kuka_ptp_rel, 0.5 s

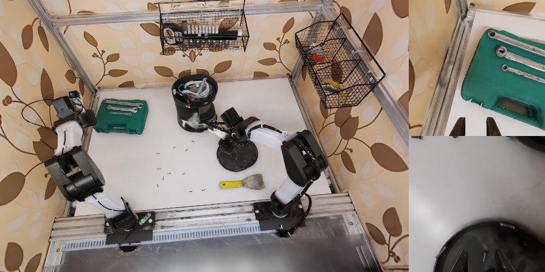R joints 29 93 57 -34 -9 -18, 289 -107 65, 21 31 -92, 76 -65 -4, 26. L joints 25 95 73 -25 11 11, 424 474 174, 69 13 -71, 18 -98 -1, 19. Camera -190 -1 956, 52 -2 -86, -8 -100 -2

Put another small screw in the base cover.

R: PTP_REL {A1 5.66, A2 9.18, A3 5.54, A4 10.78, A5 0.25, A6 -0.15}
R: GRIP(26.3)
L: GRIP(18.9)
